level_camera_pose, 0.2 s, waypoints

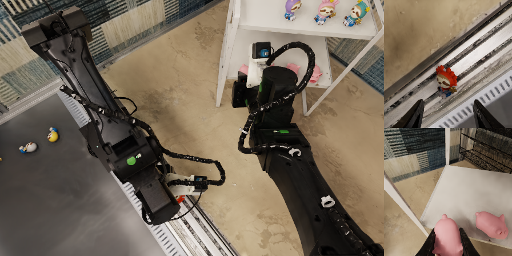R 137 499 379, -8 39 92, 100 1 9, 29. L -62 647 108, 21 97 -10, 5 -11 -99, 60. Camera 700, 0 91 42, 100 0 0
R534625345492539592600501509029 L485662277521597490505489401060

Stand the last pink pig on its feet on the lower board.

R535627349492540591600501508025 L488664277519598494509492401061
